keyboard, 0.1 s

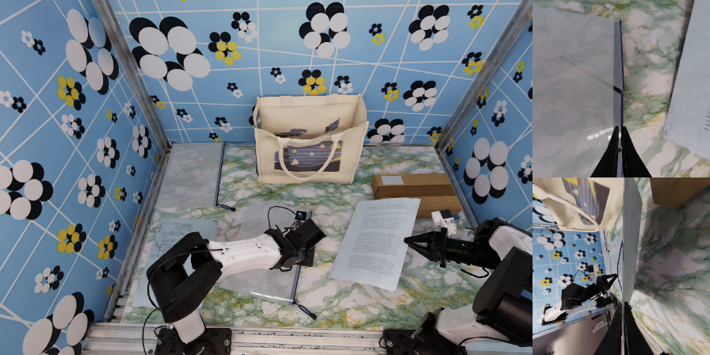R 371 750 348, -79 43 44, 40 90 -16, 2. L 76 838 361, 26 88 39, 95 -16 -26, 5. Camera 893, -3 79 61, 100 4 0

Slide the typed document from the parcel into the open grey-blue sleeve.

R> a4 f14 s2 q2 x2 L> r1 x5
